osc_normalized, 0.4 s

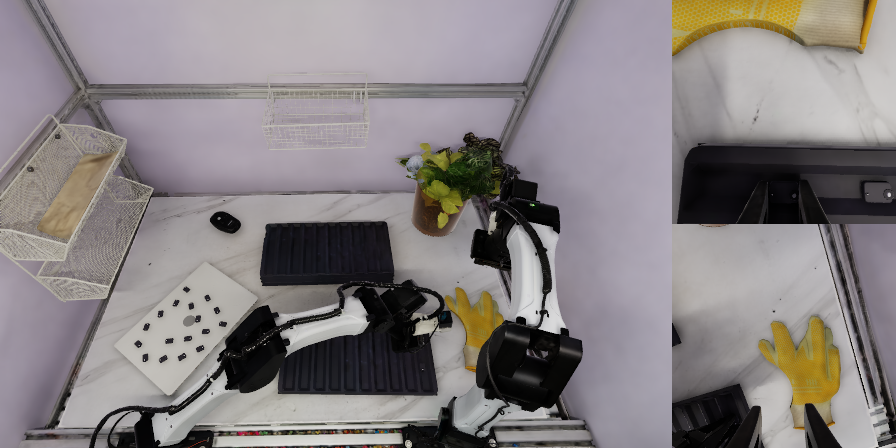R 331 -410 213, 28 -9 -96, -30 -95 0, 27. L 221 -270 27, -2 -57 -82, -100 3 0, 16. Camera -121 -55 905, 63 -2 -77, -2 -100 0

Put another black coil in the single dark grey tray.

[0.000, 0.000, 0.000, 0.000, 0.000, 0.000, 0.43, -0.007, -0.001, 0.003, -0.004, 0.010, -0.002, 0.37]
